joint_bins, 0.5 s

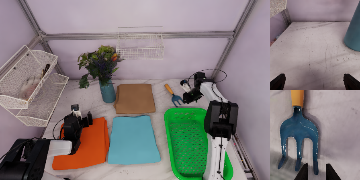R joints -7 136 117 -54 -11 -30, 529 -330 41, 29 15 -95, 43 -90 -1, 26. L joints -1 89 21 49 -11 0, 389 331 90, 92 19 -34, 17 -98 -7, 93. Camera -51 -23 807, 66 4 -75, 2 -100 -3

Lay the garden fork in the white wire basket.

128 131 124 135 128 128 70 128 128 128 128 128 128 255
